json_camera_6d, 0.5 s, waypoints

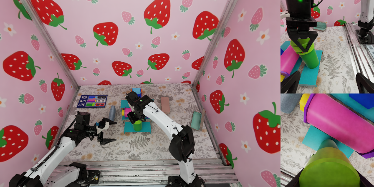R -21 160 812, -12 45 89, 86 -40 32, 75. L -153 222 724, 96 10 27, 8 81 -58, 96. Camera 900, -2 -65 -76
{"right": {"position": [-0.021, 0.160, 0.812], "rotation": [-0.500, -0.798, 0.336, 0.857, -0.401, 0.323], "gripper": 0.075}, "left": {"position": [-0.153, 0.222, 0.724], "rotation": [0.282, -0.573, -0.769, 0.076, 0.813, -0.578], "gripper": 0.096}}

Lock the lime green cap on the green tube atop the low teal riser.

{"right": {"position": [-0.021, 0.160, 0.813], "rotation": [-0.499, -0.801, 0.331, 0.858, -0.400, 0.323], "gripper": 0.039}, "left": {"position": [-0.153, 0.222, 0.723], "rotation": [0.284, -0.569, -0.772, 0.075, 0.816, -0.573], "gripper": 0.096}}
